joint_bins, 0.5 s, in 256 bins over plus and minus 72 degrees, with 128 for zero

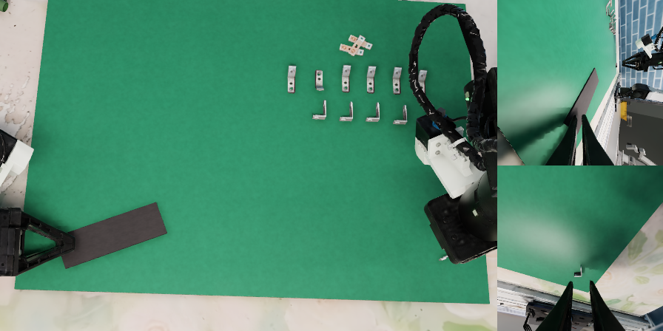R joints 4 75 43 -58 1 -18, 193 -294 53, 0 -1 -100, 37 -93 1, 23. L joints -9 88 19 3 55 -15, 199 132 19, 9 -85 -52, -19 -53 83, 6. Camera 1 -3 854, 32 -8 -94, -4 -100 7

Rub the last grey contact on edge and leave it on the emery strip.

128 128 128 128 128 128 63 128 128 128 128 128 128 20
